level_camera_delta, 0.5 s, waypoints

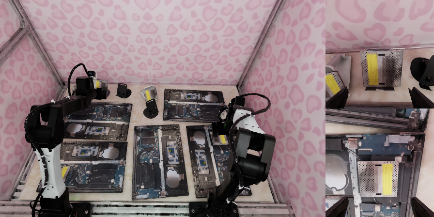R 313 809 476, 0 98 21, 100 -1 5, 91. L -362 782 744, 0 55 84, 100 5 -3, 90. Camera 882, 1 79 62, 100 -2 0

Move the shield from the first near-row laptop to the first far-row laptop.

R500501501500500500500 L501492505504500499501
